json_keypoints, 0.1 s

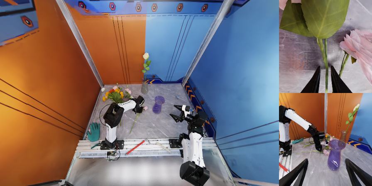R 198 -219 252, 57 82 -2, 82 -57 1, 93. L 314 61 18, 14 -18 -97, -31 -94 13, 26. Camera -133 59 878, 64 -1 -77, -2 -100 -1
{"right": {"points": [128.8, -317.7, 254.1, 151.2, -187.0, 251.0, 243.9, -251.8, 252.1]}, "left": {"points": [297.6, 82.6, 134.5, 306.9, 39.1, 20.7, 321.1, 82.3, 14.6]}}

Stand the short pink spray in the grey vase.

{"right": {"points": [128.9, -317.6, 254.4, 151.2, -186.8, 251.7, 244.0, -251.6, 252.3]}, "left": {"points": [297.6, 83.2, 136.1, 307.9, 41.6, 22.1, 320.7, 80.7, 16.6]}}
